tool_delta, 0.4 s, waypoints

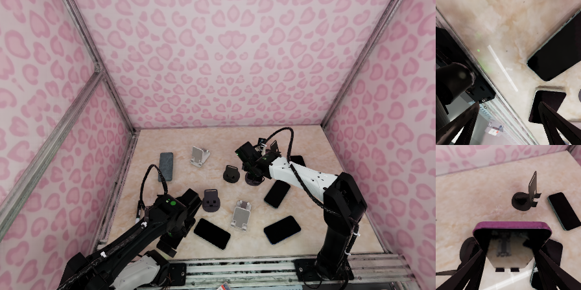R 179 750 508, 20 75 63, 96 -3 -27, 71. L -148 791 200, -7 100 -7, 45 9 89, 90. Camera 875, 0 77 64, 100 0 0

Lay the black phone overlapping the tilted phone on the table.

R513500488500504501489 L499500500500500500501
